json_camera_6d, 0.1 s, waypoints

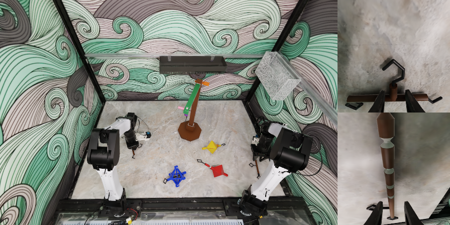R 519 275 896, 2 84 54, 98 8 -16, 31. L -216 211 949, 0 67 74, 37 69 -62, 32. Camera 876, 1 -65 -76
{"right": {"position": [0.519, 0.275, 0.896], "rotation": [0.179, -0.535, 0.826, 0.984, 0.080, -0.161], "gripper": 0.031}, "left": {"position": [-0.216, 0.211, 0.949], "rotation": [0.930, -0.271, 0.249, 0.368, 0.689, -0.624], "gripper": 0.032}}

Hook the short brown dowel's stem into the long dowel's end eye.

{"right": {"position": [0.516, 0.280, 0.902], "rotation": [0.177, -0.541, 0.822, 0.984, 0.091, -0.152], "gripper": 0.031}, "left": {"position": [-0.213, 0.214, 0.956], "rotation": [0.931, -0.266, 0.249, 0.364, 0.689, -0.627], "gripper": 0.032}}
